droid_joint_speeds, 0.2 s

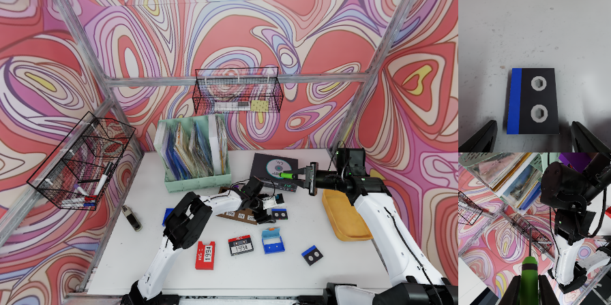R joints -2 75 71 -41 -61 95, 316 -170 317, 38 87 -31, -74 8 -67, 15. L joints -45 136 96 -15 31 35, 336 -157 18, -1 -71 -70, -100 2 0, 73. Camera -89 3 843, 70 3 -71, 1 -100 -3

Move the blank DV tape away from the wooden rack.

[0.00, 0.00, 0.00, 0.00, 0.00, 0.00, 1.00, -0.11, -0.26, 0.11, -0.39, -0.27, -0.22, 0.18]
